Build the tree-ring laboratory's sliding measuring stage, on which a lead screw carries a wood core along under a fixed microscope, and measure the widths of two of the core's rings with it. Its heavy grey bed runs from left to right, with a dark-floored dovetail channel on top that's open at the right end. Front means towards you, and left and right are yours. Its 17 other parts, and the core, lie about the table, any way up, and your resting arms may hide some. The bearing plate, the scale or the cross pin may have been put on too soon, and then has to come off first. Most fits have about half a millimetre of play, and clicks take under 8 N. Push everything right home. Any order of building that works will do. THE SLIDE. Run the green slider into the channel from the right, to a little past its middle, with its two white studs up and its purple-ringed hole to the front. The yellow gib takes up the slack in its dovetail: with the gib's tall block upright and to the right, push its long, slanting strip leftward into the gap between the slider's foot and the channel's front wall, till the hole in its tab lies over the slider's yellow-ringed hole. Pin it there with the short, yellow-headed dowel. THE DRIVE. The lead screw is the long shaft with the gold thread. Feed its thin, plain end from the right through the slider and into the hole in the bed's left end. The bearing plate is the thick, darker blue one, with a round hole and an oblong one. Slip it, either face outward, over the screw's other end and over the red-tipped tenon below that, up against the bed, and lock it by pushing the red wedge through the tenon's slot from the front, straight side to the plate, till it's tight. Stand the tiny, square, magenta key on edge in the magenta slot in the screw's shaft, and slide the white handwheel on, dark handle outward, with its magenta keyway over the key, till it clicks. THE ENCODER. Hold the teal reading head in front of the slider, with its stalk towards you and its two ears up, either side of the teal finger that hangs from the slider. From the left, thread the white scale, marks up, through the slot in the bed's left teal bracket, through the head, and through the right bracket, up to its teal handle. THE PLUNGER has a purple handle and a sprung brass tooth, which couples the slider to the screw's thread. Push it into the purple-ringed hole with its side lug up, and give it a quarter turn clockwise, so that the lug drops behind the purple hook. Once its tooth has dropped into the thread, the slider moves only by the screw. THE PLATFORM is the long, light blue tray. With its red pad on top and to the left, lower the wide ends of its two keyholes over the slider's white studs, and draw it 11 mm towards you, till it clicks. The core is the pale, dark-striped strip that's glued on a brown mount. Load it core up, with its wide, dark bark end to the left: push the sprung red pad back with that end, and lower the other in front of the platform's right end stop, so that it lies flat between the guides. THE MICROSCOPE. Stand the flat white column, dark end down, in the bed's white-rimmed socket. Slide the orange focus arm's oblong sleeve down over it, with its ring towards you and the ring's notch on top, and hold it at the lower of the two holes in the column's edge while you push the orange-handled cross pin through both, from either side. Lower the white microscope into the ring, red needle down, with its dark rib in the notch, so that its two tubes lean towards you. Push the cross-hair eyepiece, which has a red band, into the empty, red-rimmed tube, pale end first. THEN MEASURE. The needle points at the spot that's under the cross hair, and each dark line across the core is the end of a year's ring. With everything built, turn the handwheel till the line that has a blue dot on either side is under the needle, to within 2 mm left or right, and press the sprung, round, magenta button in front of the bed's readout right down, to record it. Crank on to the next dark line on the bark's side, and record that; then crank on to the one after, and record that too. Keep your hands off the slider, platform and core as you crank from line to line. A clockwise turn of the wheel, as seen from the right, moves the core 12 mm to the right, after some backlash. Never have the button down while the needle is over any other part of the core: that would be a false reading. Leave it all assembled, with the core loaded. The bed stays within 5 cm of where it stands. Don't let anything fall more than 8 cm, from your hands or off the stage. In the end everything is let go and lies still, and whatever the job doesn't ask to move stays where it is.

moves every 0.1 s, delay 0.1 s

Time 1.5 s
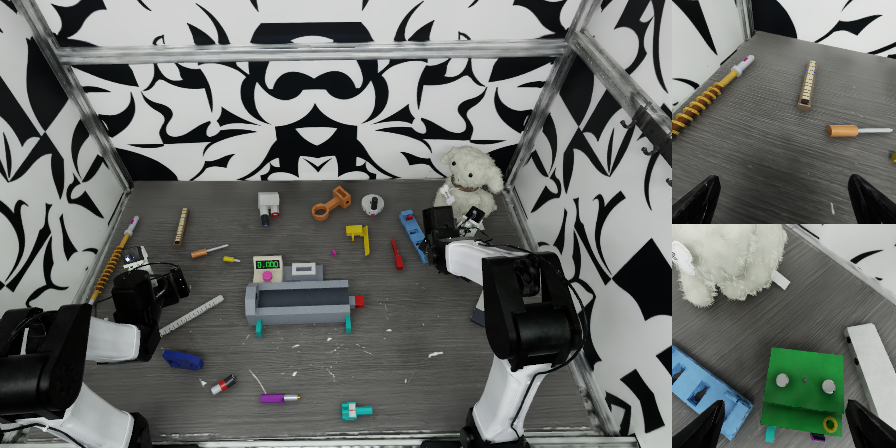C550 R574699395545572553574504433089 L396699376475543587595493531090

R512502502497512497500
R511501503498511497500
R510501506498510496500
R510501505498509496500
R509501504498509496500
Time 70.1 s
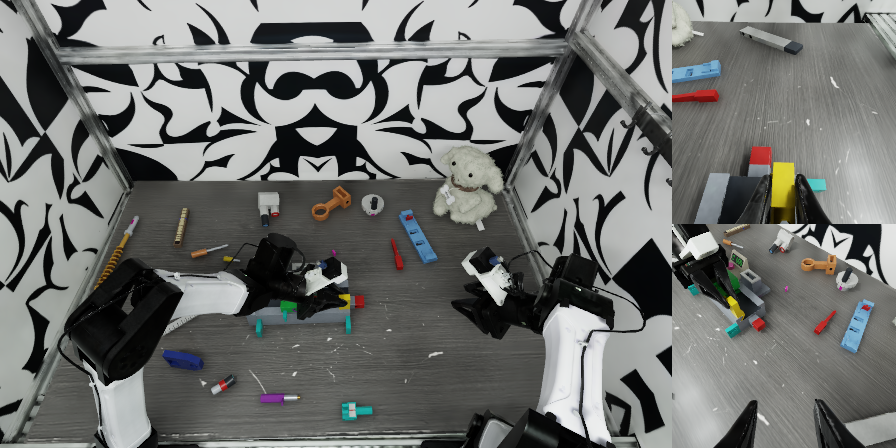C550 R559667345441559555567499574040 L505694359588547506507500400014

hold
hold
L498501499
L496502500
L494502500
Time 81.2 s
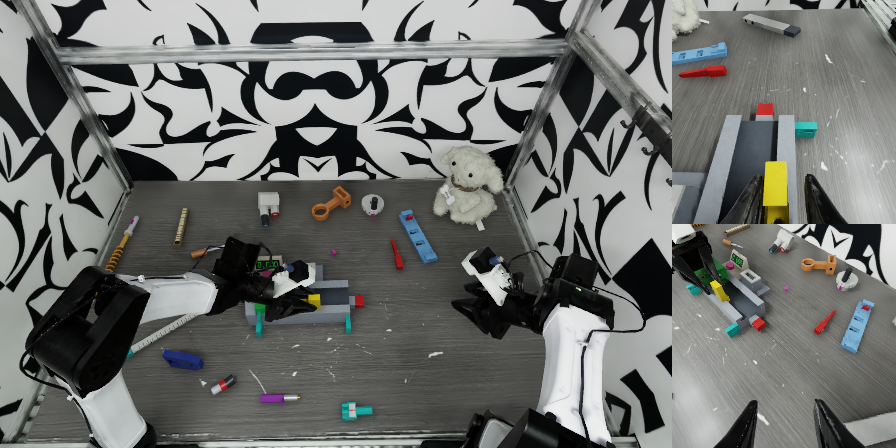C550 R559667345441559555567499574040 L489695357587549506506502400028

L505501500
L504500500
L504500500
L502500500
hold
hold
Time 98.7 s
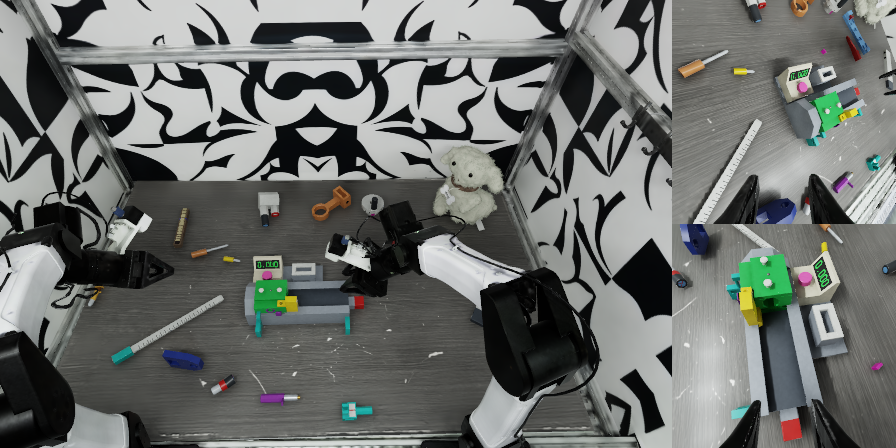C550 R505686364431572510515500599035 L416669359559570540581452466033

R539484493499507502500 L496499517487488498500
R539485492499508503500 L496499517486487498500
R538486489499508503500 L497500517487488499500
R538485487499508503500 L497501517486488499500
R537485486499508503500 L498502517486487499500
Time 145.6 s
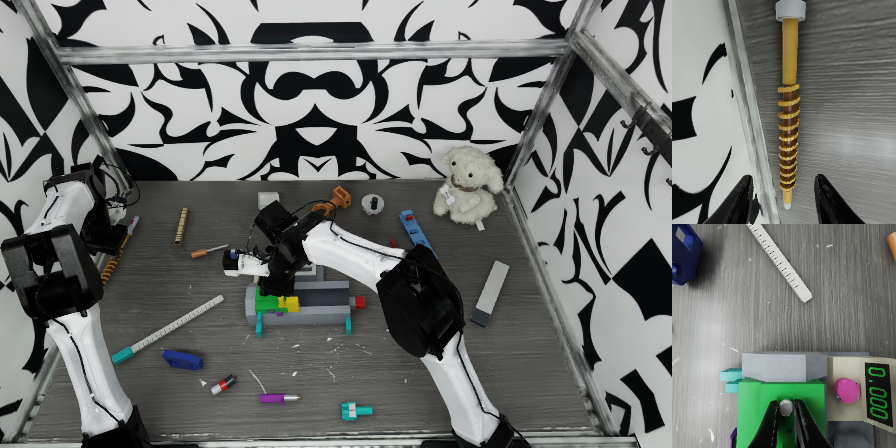C550 R460694362451587500497498600011 L359700391473596504596527493042

R516504502501501497500
R516504502501502497500
R515504502500502496500
R513503503500502495500
R513503502500501495500
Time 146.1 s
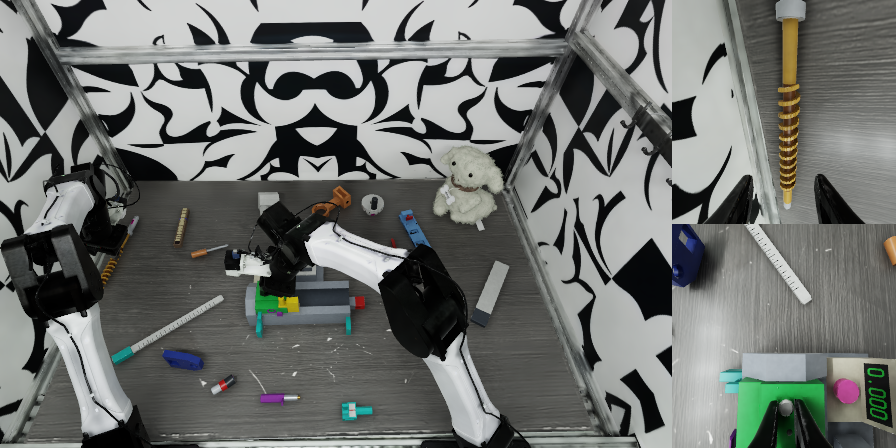C550 R460694362449586500497498600011 L359700391473596504596527493042

R513503502500501495500
R511503502500501496500
R506503501500502497500
R501502501
R500502501
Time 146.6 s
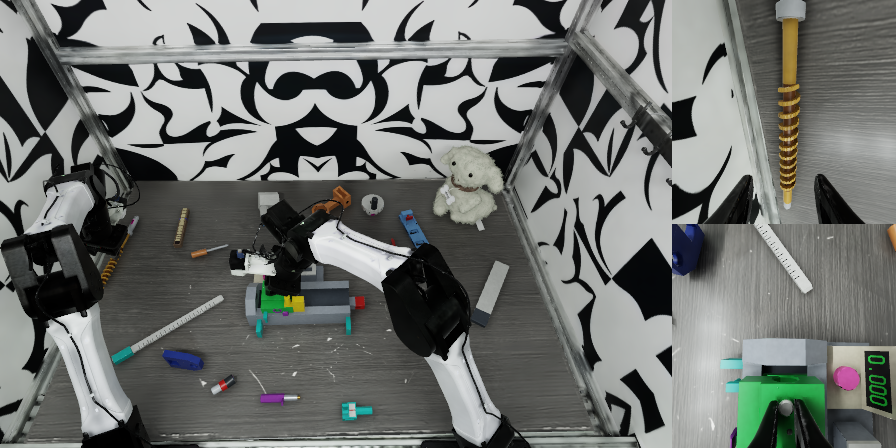C550 R464694362451587500497499600011 L359700391473596504596527493042

R500502501
R500502501
R500502501
R500502501
R500502501
R500502502
R500502501
R500502501
R500502501
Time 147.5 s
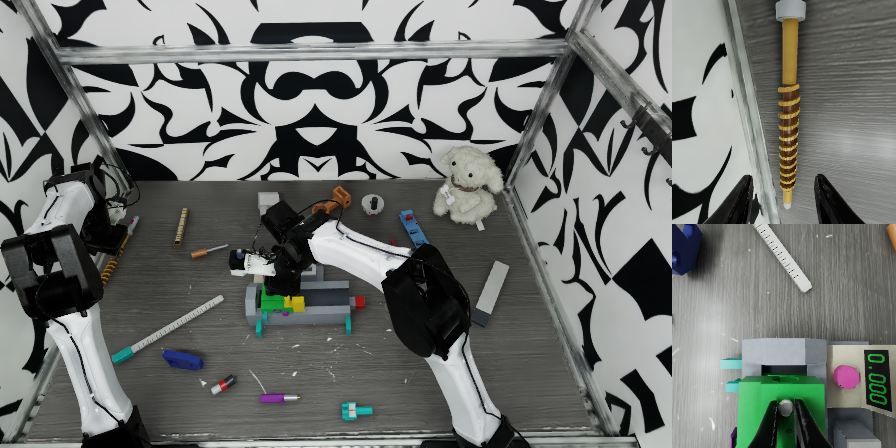C550 R464694362452588500498498600011 L359700391473596504596527493042

R503502502
R505502502
R507502502
R509502501
R512502501
R513502502
R515502502
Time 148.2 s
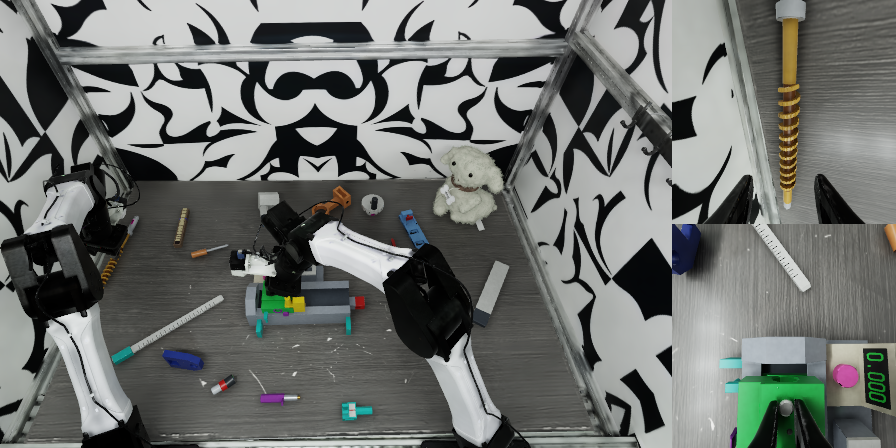C550 R464694362452587501498497600011 L359700391473596504596527493042

R517502501
R520502502
R522502502
R521502501498500498500
R520502501498500497500
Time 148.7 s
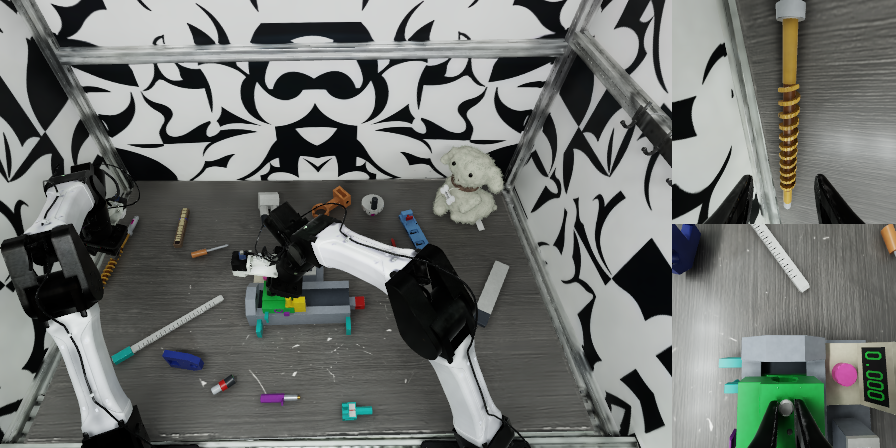C550 R464694362450587503498496600011 L359700391473596504596527493042

R520503502498500497500
R519502501498499497500
R512502501
R508502501
R507502501
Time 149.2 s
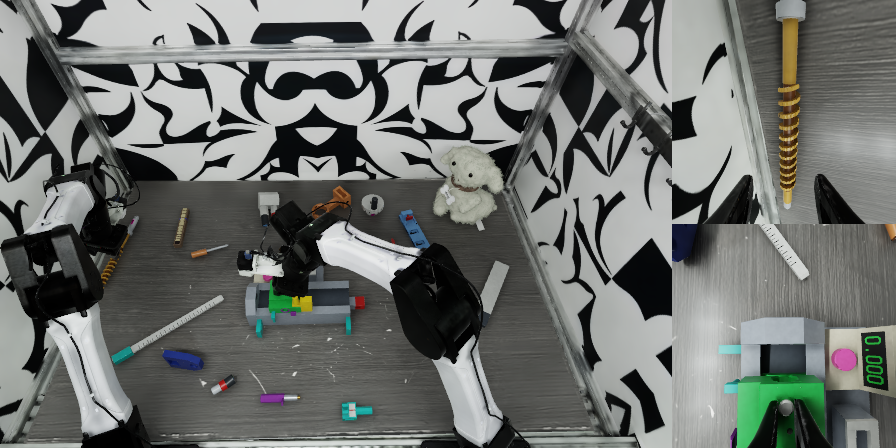C550 R468694363453588503499497600011 L359700391473596504596527493042

R506502501
R505502501
R503502501
R502502501
R501502501
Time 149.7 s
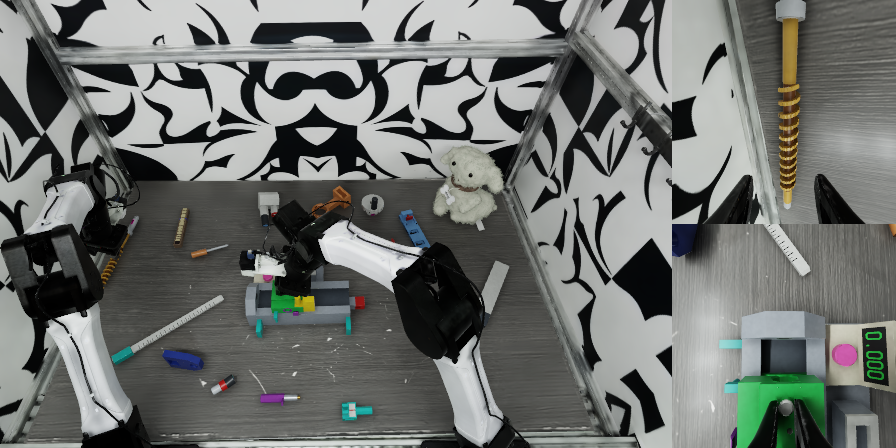C550 R469694363453588502498497600011 L359700391473596504596527493042

R501502501
R501502501
R501502501
R501502501
R501502501
R501502501
R501502501
R501502501499500501523
R501502501499500501523
R500502498498499501515
R494502490497497501500
R491502489497496502500
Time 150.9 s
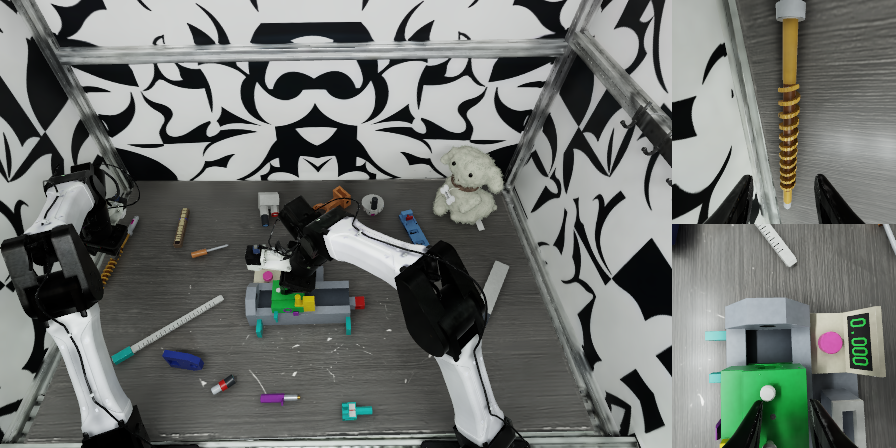C550 R472693366454589505501495600033 L359700391473596504596527493042

R491502488497496502500
R491502489497497502500
R492502489497497502500
R493502490497497502500
R494502492497497501500
R495503492498498501500
R495502493498498501500
R495502493498498501500
R495502493
R495502493
R495502493
R495502493
R495502493
R495502493
R495502493
R495502493
R498496495
R501489497499499500500
R504481498
R507472500500500500500
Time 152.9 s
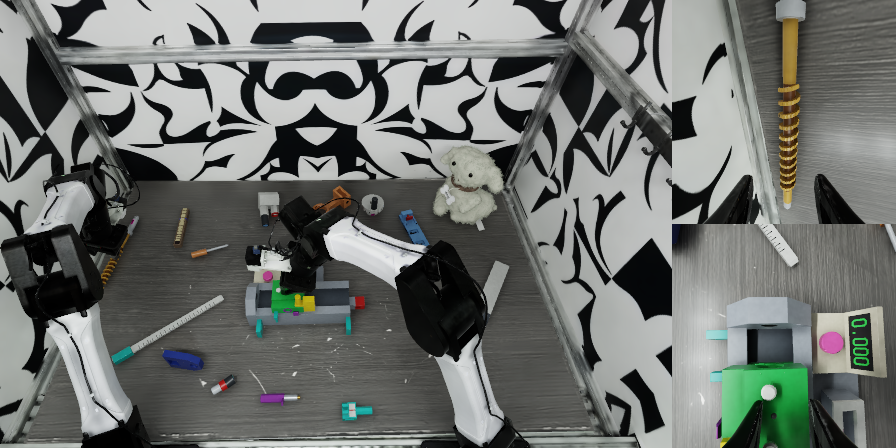C550 R472694365454589504500496600033 L359700391473596504596527493042

R508461503
R507449507504501504500
R501450508505501506500
R497454509506501508500
R493458511507501509500
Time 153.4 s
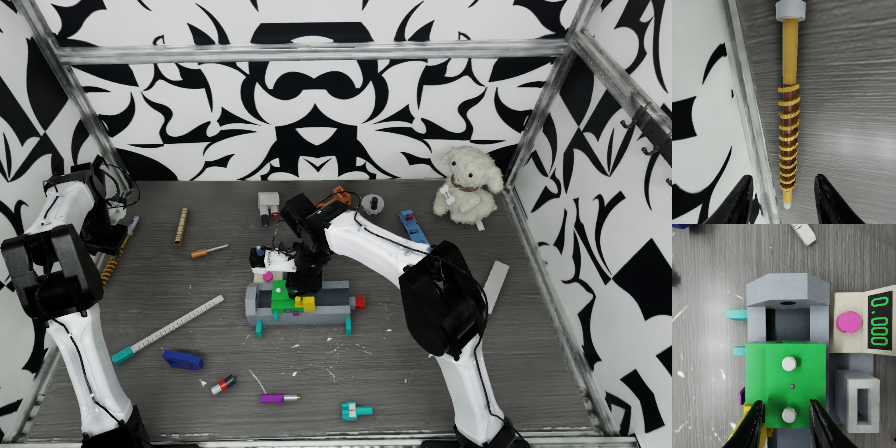C550 R477692362461592498499502600033 L359700391473596504596527493042

R492459511508501510500
R491459512508501510500
R490459512509501510500
R490461512508501510500
R491470510507501509500
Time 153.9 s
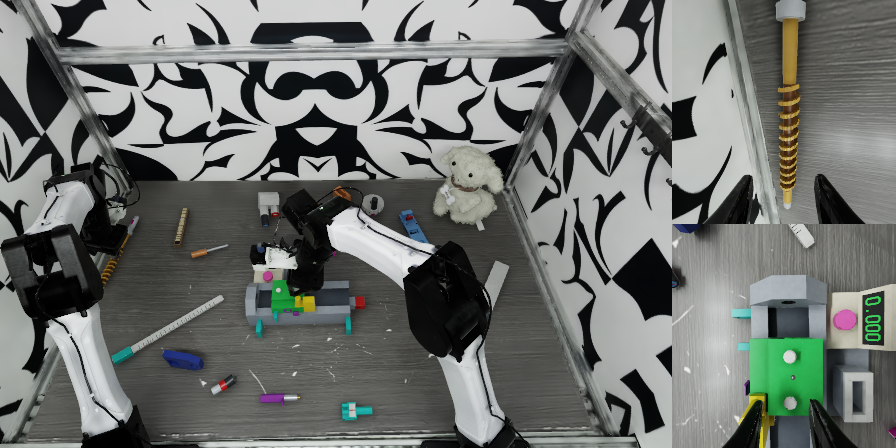C550 R477687362460592499499501600033 L359700391473596504596527493042

R493485508504500506500
R496499505
R497506503
R498506502
R499507501
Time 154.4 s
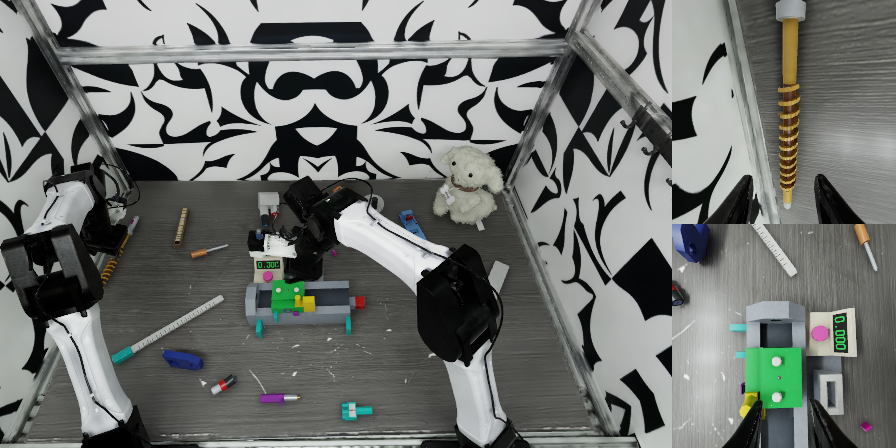C550 R476679365454588504500495600033 L359700391473596504596527493042

R499507500
R500507500
R500507500
R500507500
R500505499
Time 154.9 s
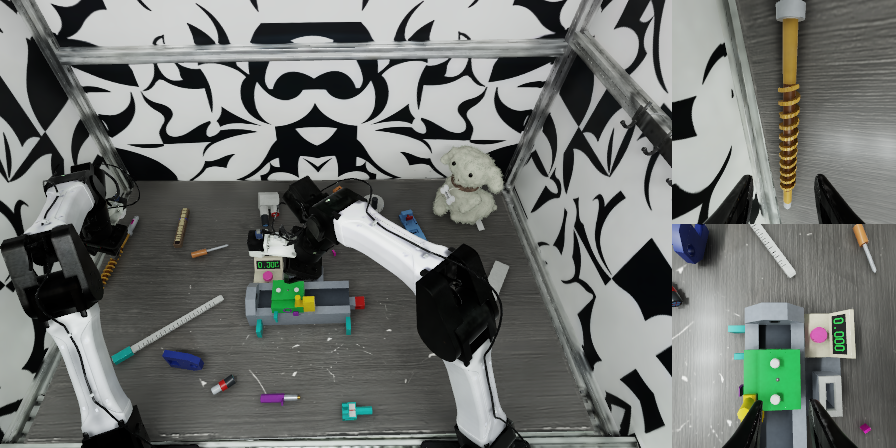C550 R475680365453588504500495600033 L359700391473596504596527493042

R500502499
hold
hold
L501510501500500505500
L501518501501501509500
L501521501501501510500
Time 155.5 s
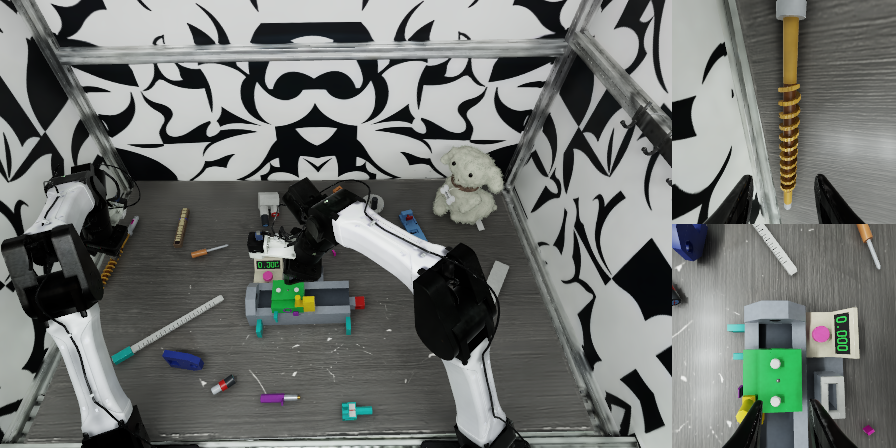C550 R475681365454589503500496600033 L359702390472596503596528492042

L497517504502500509500
L491509508504499508500
L488507508505498506500
L490508505503498505500
L492508502502498503500
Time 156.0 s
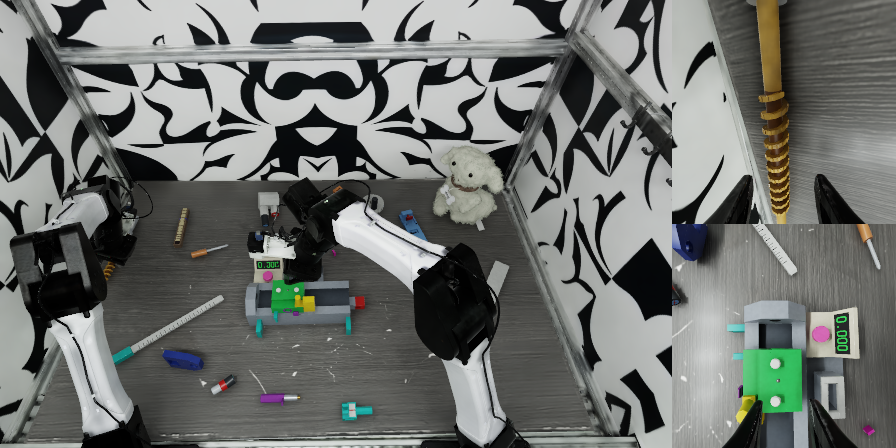C550 R475681365454589503500496600033 L360708390465594504593535490042

L492509501501498503500
L493512500
L492514499
L493514498
L494514497
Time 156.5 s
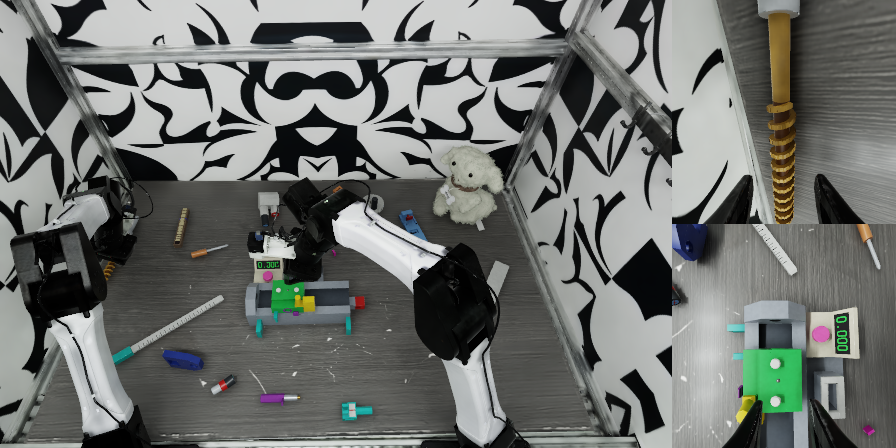C550 R475681365454589503500496600033 L358709392463593507592538491042

L494514495
L495513495
L495513495
L495513495
L496512496
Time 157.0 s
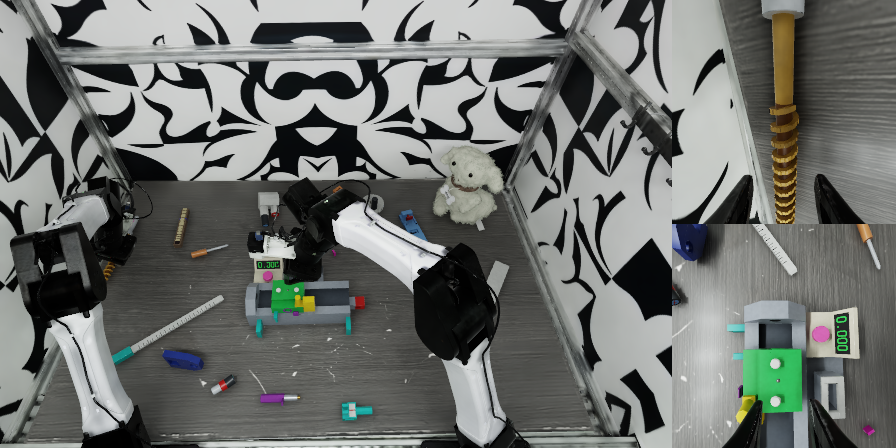C550 R475681365454589503500496600033 L358709392462592507592538492042

L497511497
L500510498
L501507498
L501502499
hold
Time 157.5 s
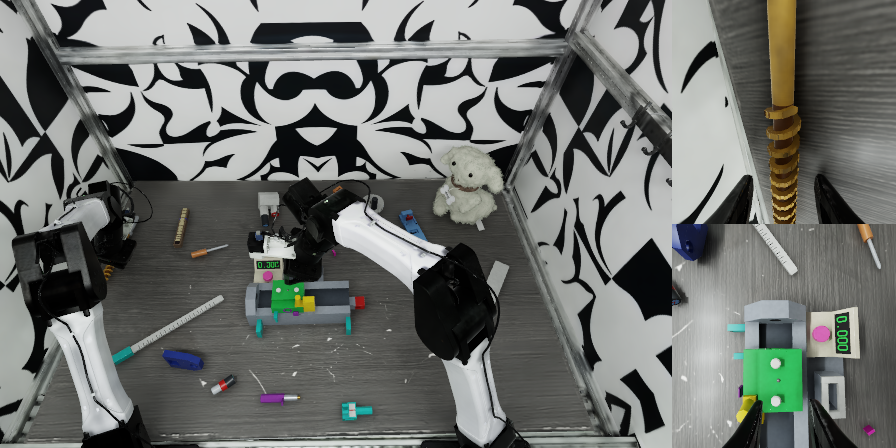C550 R475681365454589503499496600033 L357712391462592504592538492042

hold
L500499501500500500466
L500499501500500500466
L500499501500500500483
L500499501500500500490
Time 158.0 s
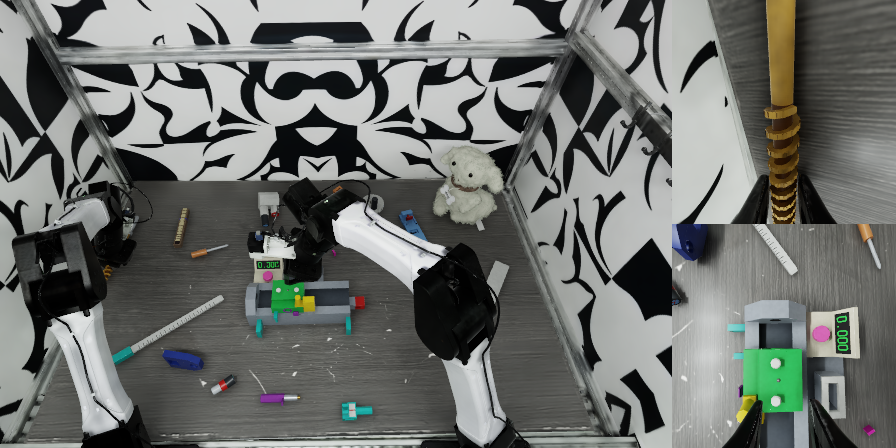C550 R475681365454589503499496600033 L357712391462592504592538492018

L500499501500500500490
L500499501500500500490
hold
hold
L500499502
L500499502
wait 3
R510490490493502503500 L503487501
R519480480486504507500 L505474502501501500490
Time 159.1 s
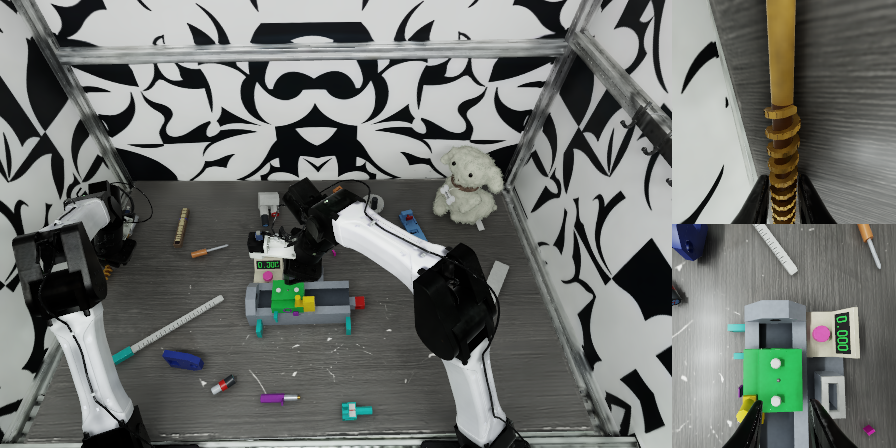C550 R475681365454589503499496600033 L357712391462592504592538492018

R525474470481506511500 L515465500501504500490
R526469464478507513500 L524459498501506501490
R515476470483504511500 L524463497501506501490
R506490472483503510500 L530459496502508502490
R502504474483503509500 L532460491502508503490
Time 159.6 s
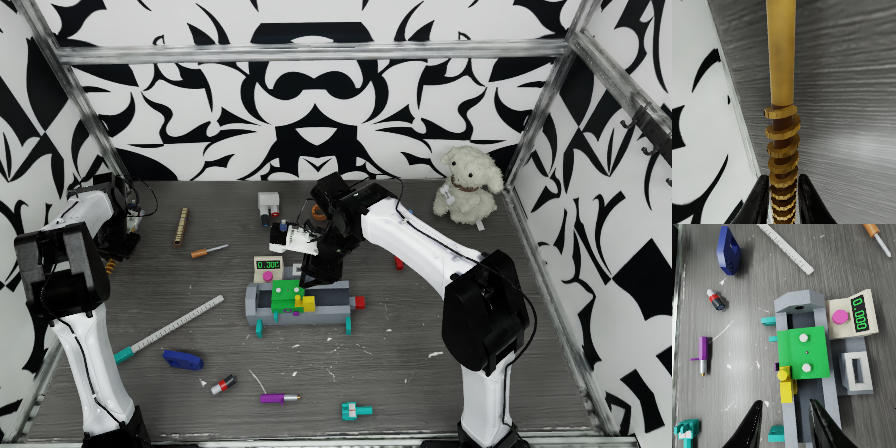C550 R484673357445583492506513599033 L362705392462592505592538488018

R503512473481504509500 L535463486500509503490
R502509477484505511500 L538462485500510503490
R500504480486505512500 L538462484501511503490
R499502481487504513500 L538463481501511503490
R499501482488504513500 L536464478501511504490
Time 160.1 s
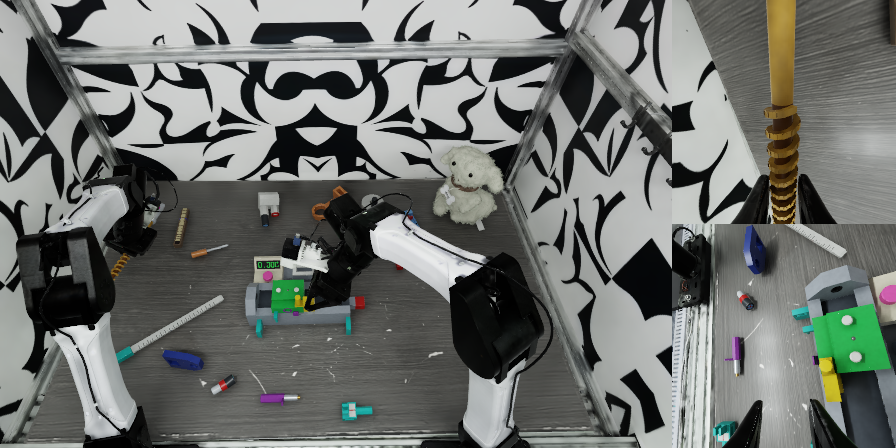C550 R487679347440577478510535593033 L376695389461592509589540477018

R500503481488504512500 L536466477501511504490
R501503481488504511500 L535468475501512504490
R498498487491503510500 L523475480500509503490
R496494494495502508500 L521476478501509503490
R496491499498501506500 L523476475501509503490
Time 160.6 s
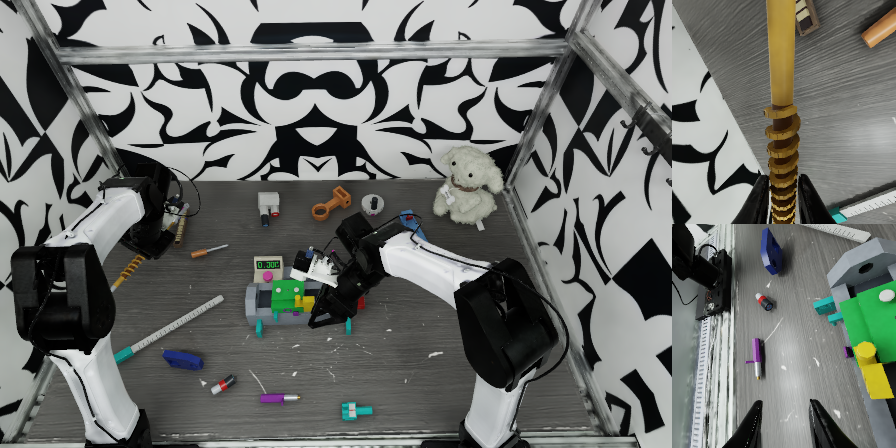C550 R489683340433568471511548587033 L390686383460590515584543465018

R497492499499500505500 L528475469501511504490
R498493498498500504500 L532472468502513504490
R498494498498500504500 L531473466502514504490
R499495499499500503500 L528476463501513504490
R499497499 L524479460500513505490
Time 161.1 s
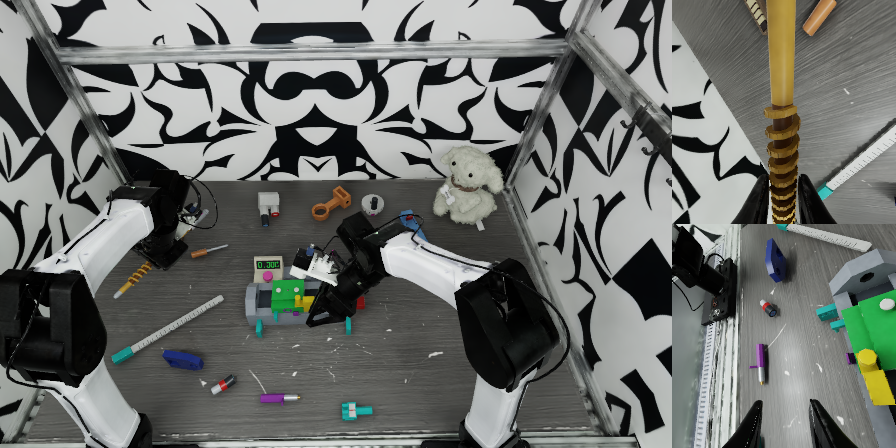C550 R488682340430565471510549586033 L402679373460589521577546455018

L523482458500514505490
L519484459501513505490
L517486457501513504490
L515488456501514504490
L510491464501511504490
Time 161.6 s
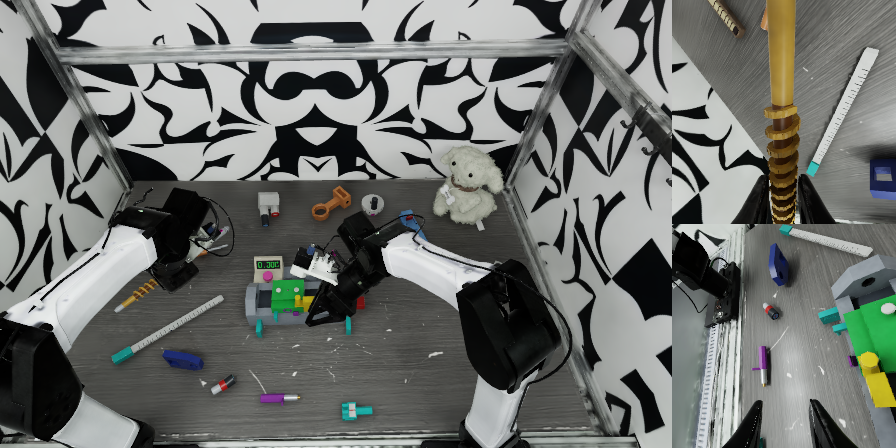C550 R488681340429564471509550586033 L412674361460587528567549444018

L507494462501512505490
L506497460501513505490
L505498462501513505490
L503499460502514504490
L500502459502515505490
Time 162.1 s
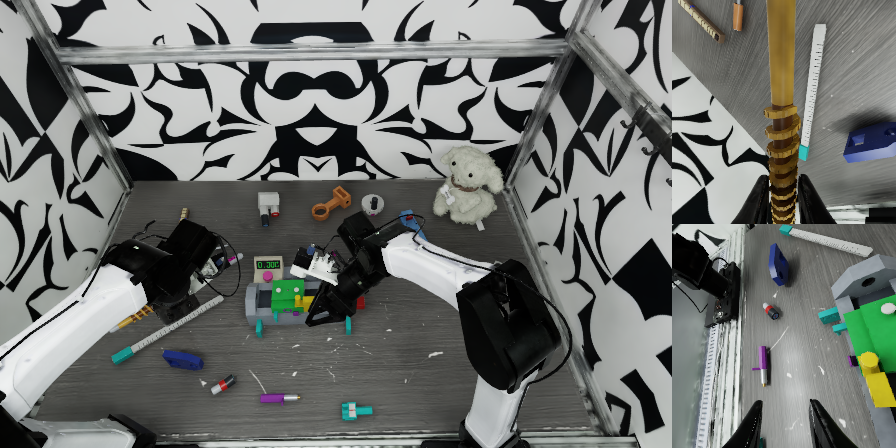C550 R488681340429564470509550586033 L418672346463585536553552433018

L500506458502515505490
L498509458502517505490
L495514458503519506490
L493513467502515505490
L503511483503517506490
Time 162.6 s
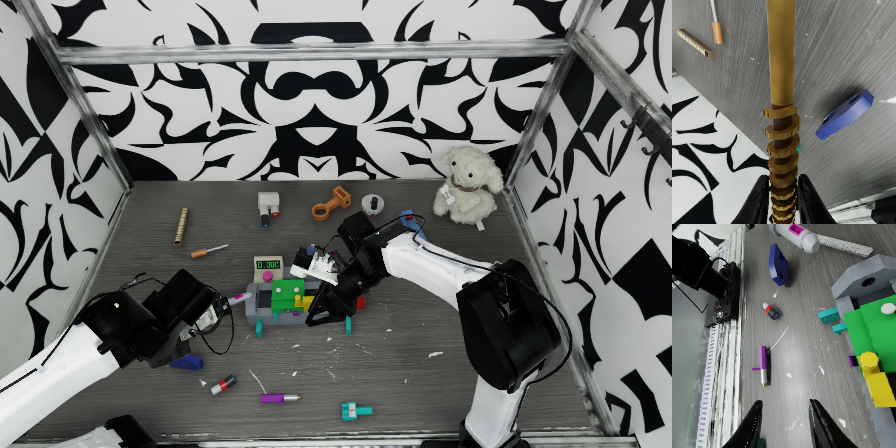C550 R488681340429564470509550586033 L420675330470583547535556424018

L513510499504518506490
L526510510504521506490
L534508518505520505490
L535504521505518503490
L538503522506518502490
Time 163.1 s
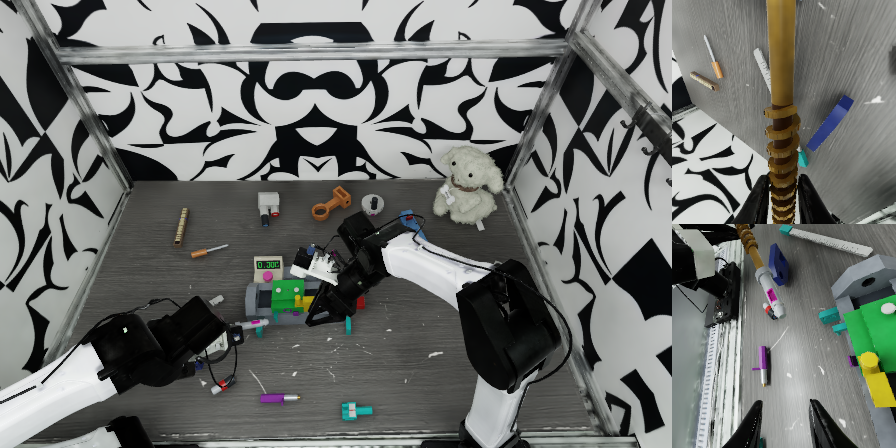C550 R488681340429564470509550586033 L427679330476581554512558419018

L541501521507519501490
L541499520508518501490
L544500519508518501490
L544499518508518500490
L543497517508517500490
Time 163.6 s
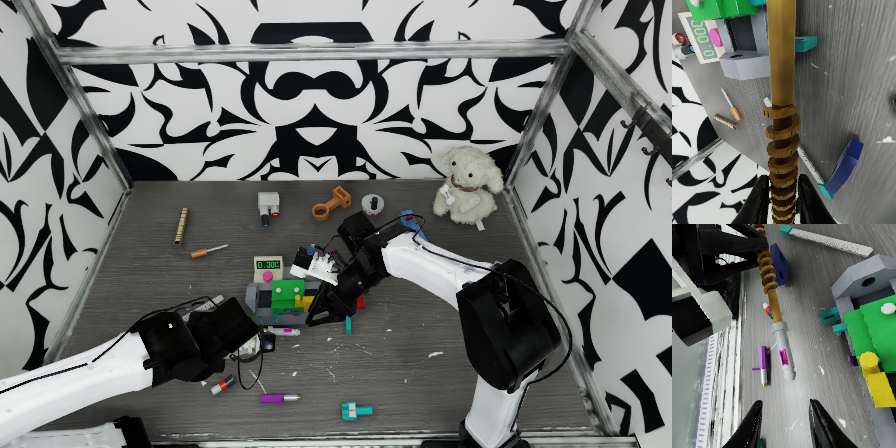C550 R488681340429564470509550586033 L442683336484578560491559420018

L532493513508513498490
L529492511507511498490
L526491509507510498490
L526494508506509499490
L523494507506508498490
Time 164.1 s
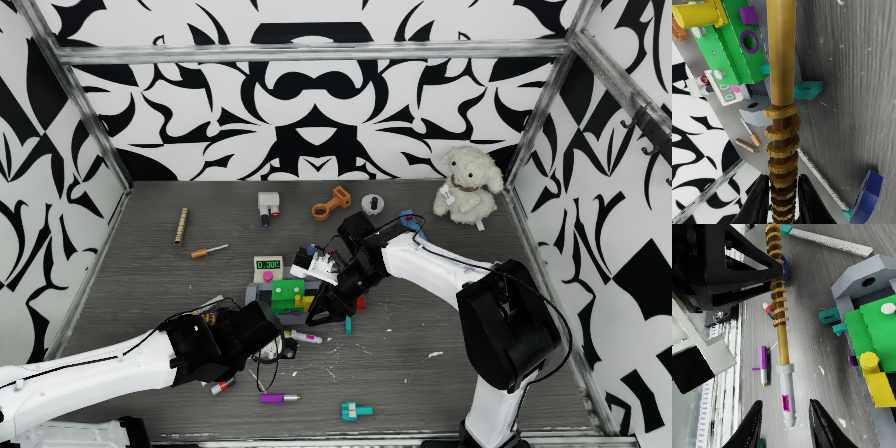C550 R488681340429564470509550586033 L453685340491576565478562425018

L520493506506507497490
L517491506506506497490
L516492505505506498490
L514493505505505498490
L515493504504505498490
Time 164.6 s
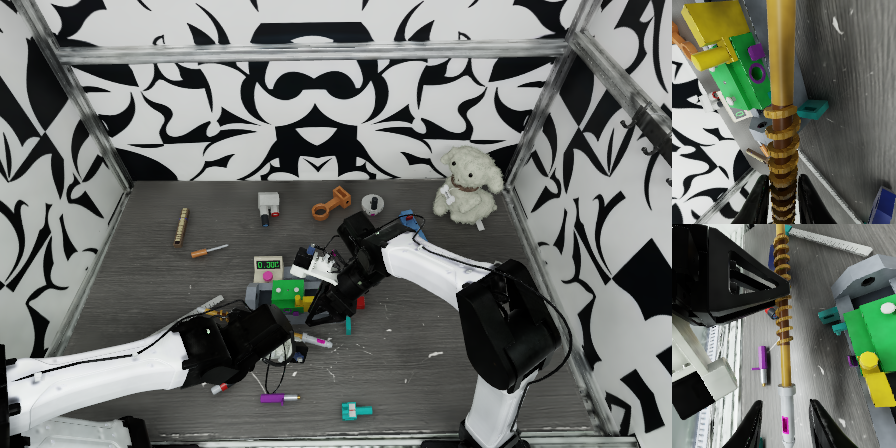C550 R488681340429564471509550586033 L458686341495574567472563428018

L514492504504504497490
L511491504504504497490
L508491503504503497490
L506491503504502497490
L505492502503502497490
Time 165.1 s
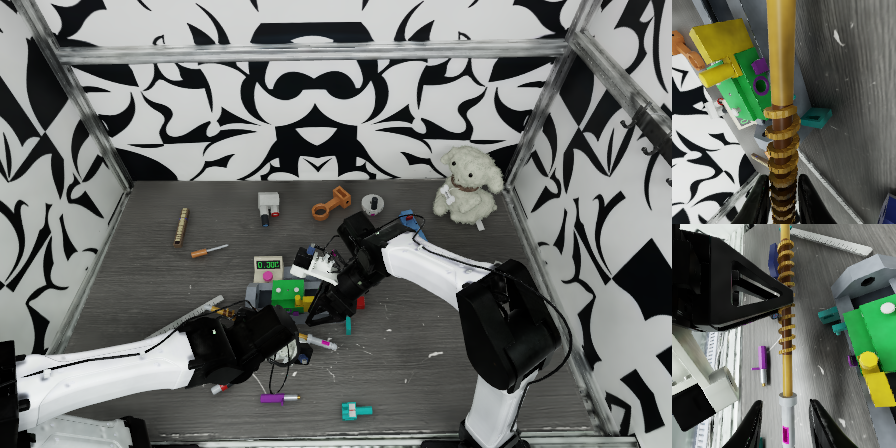C550 R488681340429564471509550586033 L461686341497574568469564429018

L505492502503501497490
L504492501503501497490
L503493501502501498490
L501494501
L500497501
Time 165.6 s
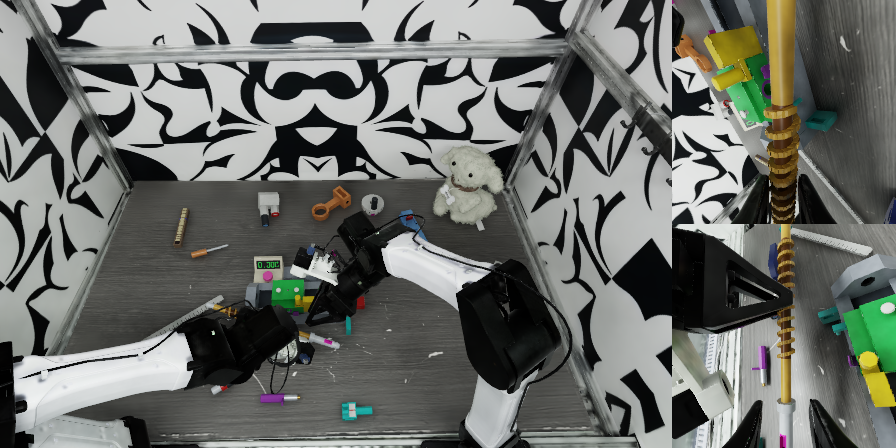C550 R488681340429564471509550586033 L462685342500572569469566431018

hold
hold
hold
R493506496
R487512492499499501500
R488511494
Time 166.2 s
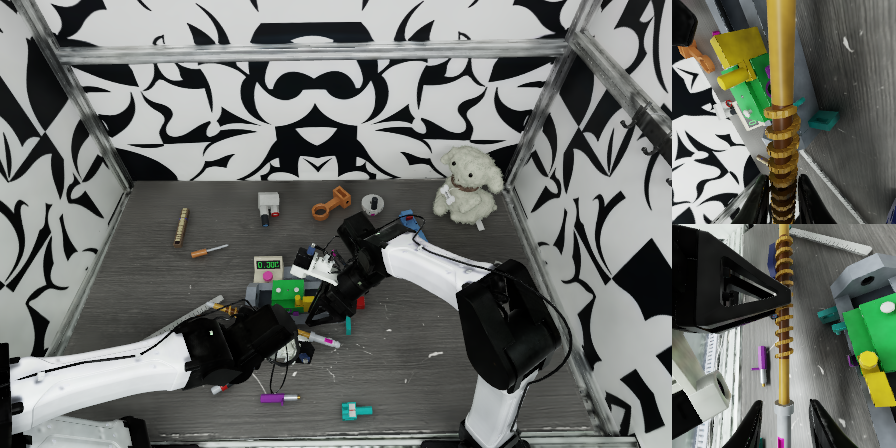C550 R488682340429564471509550586033 L462684342500572570469566432018

R485511495
R485510498
R486511498500500502500
R486511498
R488509499
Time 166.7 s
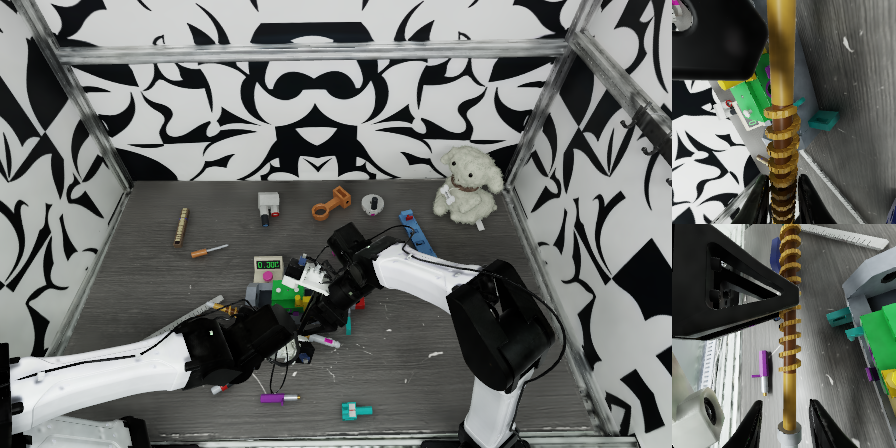C550 R483686337429563469508551586033 L462684342500572570469566432018

R488507499
R490506500
R490506500
R491508499
R492508499
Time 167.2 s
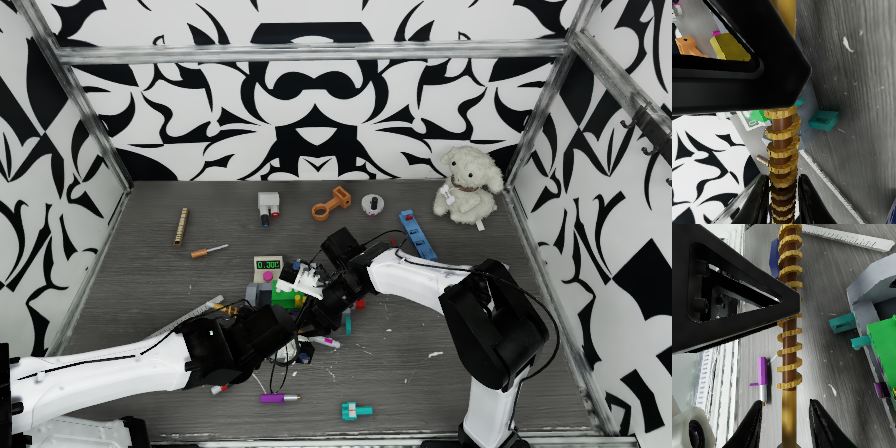C550 R480688336428562469508551586033 L462684342500572570469566432018

R494506499
R495504501
R496503501
R497503500
R497503500
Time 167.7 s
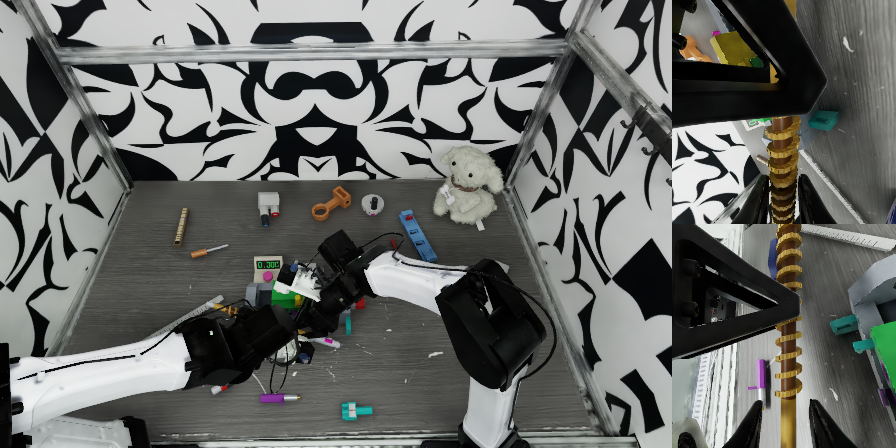C550 R479689336428562470508551586033 L462684342500572570469566432018

R497503500
R498503500
R498502500
hold
hold
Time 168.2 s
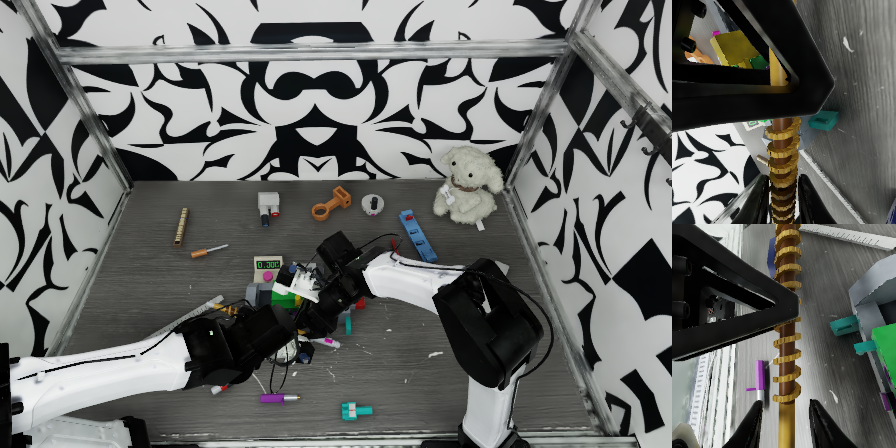C550 R479690336428563470508551586033 L462684342500572570469566432018

R500500500500500500467
R500500500499500500467
R501500500500500500487
R500499500499500500491
R500499500499500500491
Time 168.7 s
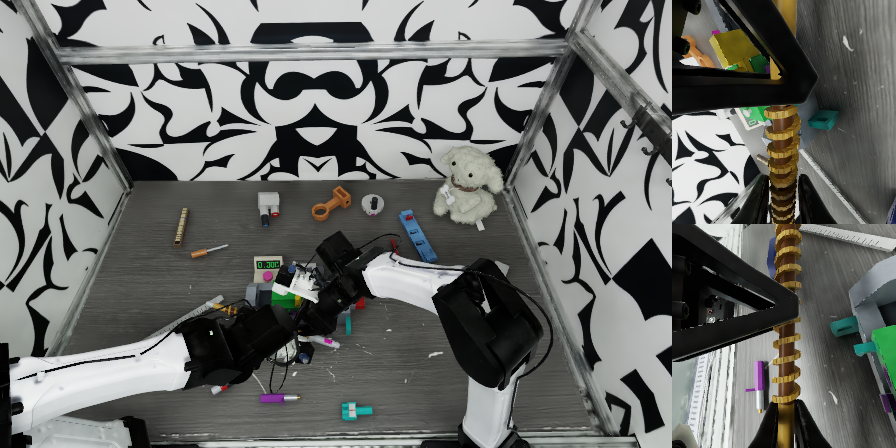C550 R478690336428563470508551586010 L462684342500572570469566432019

R500499500499500500491
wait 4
L500500500500500499516
L500500500500500500516
L501500500500500500513
R499496501
R498494502
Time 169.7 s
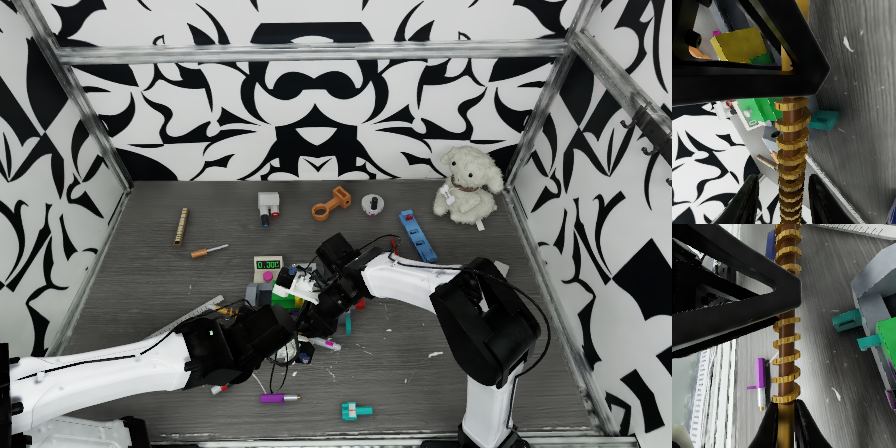C550 R479691335429563468509553585010 L462684342500572570469566432033

R498495502
R498495502
R498495502
R499496501
R499496501
R499497500
R499497500
R499497500
R500498500
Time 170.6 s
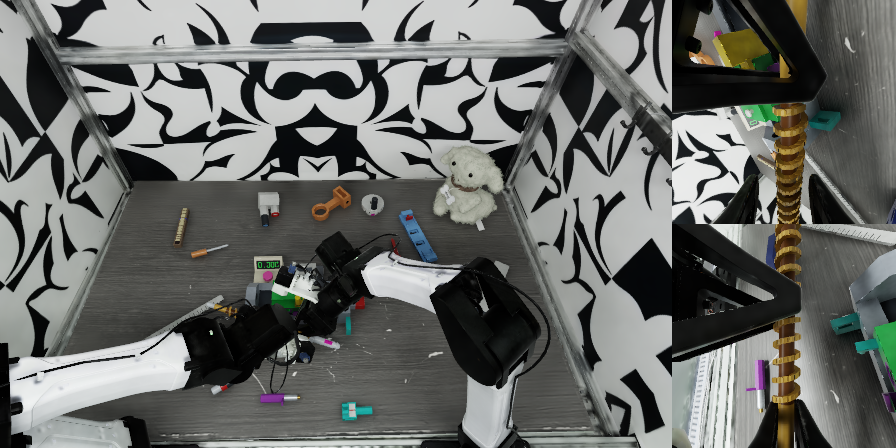C550 R478691336429563469509552585010 L462684342500572570470567432033

R500498500
R500498500
hold
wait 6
R506489507502501499491 L499496496
R511477515503501498491 L499492492
